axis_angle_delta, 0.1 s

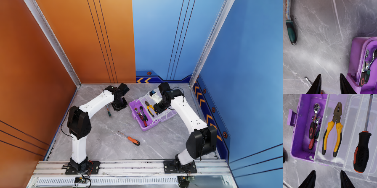R 321 -182 191, 26 23 -94, 64 -77 -1, 42. L 371 86 121, 16 -2 -99, 47 -88 10, 31. Camera -131 -65 883, 65 0 -76, -1 -100 0

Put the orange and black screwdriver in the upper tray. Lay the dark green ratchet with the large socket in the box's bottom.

right position: -3.0 2.4 -0.9; rotation: -0.70 0.19 0.69 2.1; gripper: 4.2
left position: 0.7 3.6 -0.6; rotation: 0.78 -0.22 -0.58 2.5; gripper: 3.1
